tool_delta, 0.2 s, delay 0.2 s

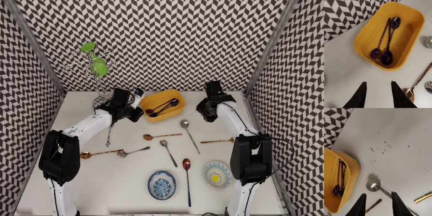R 204 758 573, -8 88 47, 70 39 -60, 39. L -119 762 587, 39 72 58, 82 3 -58, 39. Camera 889, 0 78 62, 100 0 0

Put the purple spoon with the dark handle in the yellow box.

R500500500500500500501 L488492480503494500499
